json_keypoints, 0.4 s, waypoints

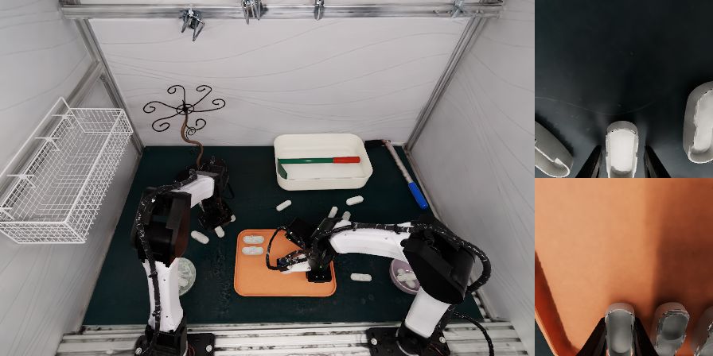R 187 -82 20, 0 -1 -100, 100 -3 0, 23. L 360 225 17, -1 0 -100, 55 -84 0, 38. Camera -142 77 865, 65 -3 -76, -3 -100 1
{"right": {"points": [186.4, -80.9, 140.1, 165.0, -81.6, 20.0, 208.1, -83.0, 20.1]}, "left": {"points": [360.9, 225.3, 136.8, 375.9, 201.2, 16.7, 344.3, 249.2, 16.9]}}

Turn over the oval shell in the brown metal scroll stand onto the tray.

{"right": {"points": [186.3, -80.7, 139.8, 157.6, -81.0, 19.7, 215.7, -82.8, 19.9]}, "left": {"points": [359.5, 226.5, 136.3, 368.7, 209.8, 16.3, 348.4, 241.1, 16.2]}}
